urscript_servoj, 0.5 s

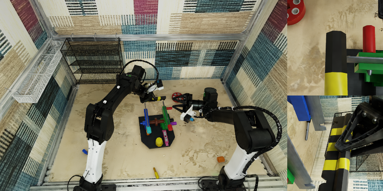R joints 6 101 50 32 -68 -104, 389 -115 179, 28 95 -12, 11 9 99, 58. L joints -25 124 118 -57 33 50, 428 1 177, 11 -65 -75, -99 -13 -3, 16. Camera -147 70 872, 65 -2 -76, -4 -100 -1
servoj([0.1029, 1.7675, 0.8773, 0.5617, -1.1839, -1.8089]) # right
rq_move(96) # right
servoj([-0.4444, 2.1631, 2.0582, -0.9942, 0.5719, 0.8727]) # left
rq_move(211) # left

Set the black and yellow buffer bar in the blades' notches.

rq_move(94) # right
servoj([-0.4414, 2.1672, 2.0472, -0.9803, 0.6536, 0.8877]) # left
rq_move(253) # left
